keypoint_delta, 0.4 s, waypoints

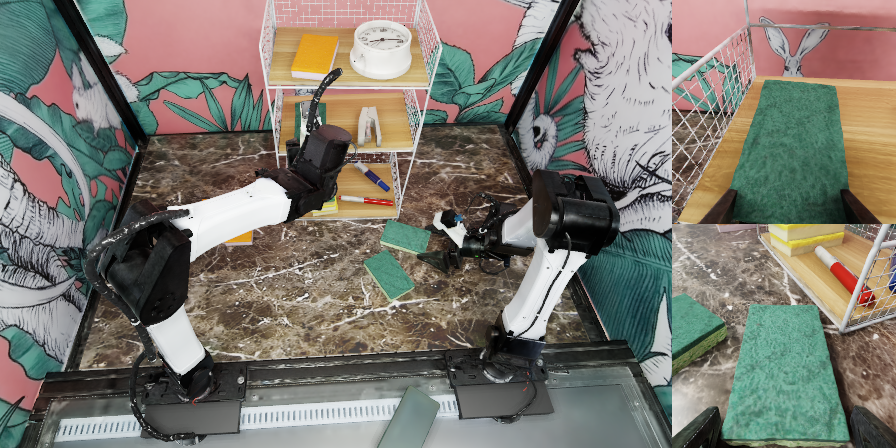R 230 822 510, -86 39 32, 35 0 94, 84. L -51 571 606, -15 30 94, 99 0 15, 56. Camera 838, 0 82 57, 100 0 0

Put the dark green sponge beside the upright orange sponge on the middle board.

R500500501498503495501502503 L501500502462500494541500507
